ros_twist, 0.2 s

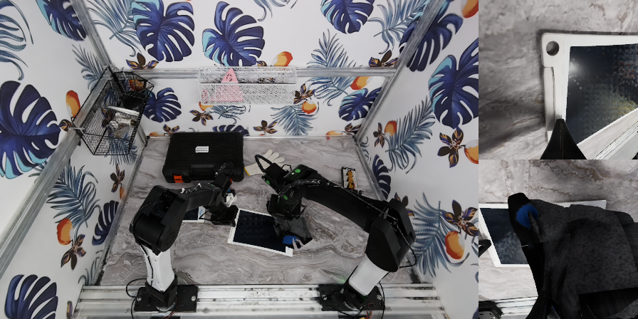R 234 -81 133, -1 8 -100, -24 -97 -8, 23. L 259 88 18, -12 -44 -89, -18 -87 45, 0. Camera -121 60 897, 63 0 -77, 0 -100 -1

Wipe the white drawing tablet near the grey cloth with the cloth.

right_twist: {linear: {x: -0.002, y: -0.001, z: -0.002}, angular: {x: 0.00, y: 0.00, z: 0.00}}
right_gripper: {position: 0.000}
left_twist: {linear: {x: 0.000, y: 0.000, z: 0.000}, angular: {x: 0.00, y: 0.00, z: 0.00}}
left_gripper: {position: 0.000}
